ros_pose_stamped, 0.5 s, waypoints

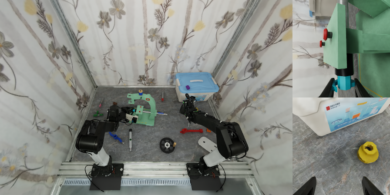R 401 -273 97, 68 -26 -69, -37 -93 -2, 69. L 391 166 104, 68 -65 -35, -38 9 -92, 30. Camera -126 60 897, 63 0 -78, 0 -100 0
right_pose: {position: {x: 0.4011, y: -0.2731, z: 0.0969}, orientation: {x: 0.903, y: -0.176, z: 0.387, w: 0.066}}
right_gripper: {position: 0.0691}
left_pose: {position: {x: 0.3912, y: 0.1663, z: 0.1044}, orientation: {x: -0.396, y: 0.719, z: -0.546, w: 0.169}}
left_gripper: {position: 0.0303}

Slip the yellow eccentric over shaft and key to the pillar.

right_pose: {position: {x: 0.4080, y: -0.3171, z: 0.0655}, orientation: {x: 0.847, y: -0.370, z: 0.350, w: 0.155}}
right_gripper: {position: 0.0692}
left_pose: {position: {x: 0.3903, y: 0.1644, z: 0.1049}, orientation: {x: -0.392, y: 0.720, z: -0.548, w: 0.167}}
left_gripper: {position: 0.0172}
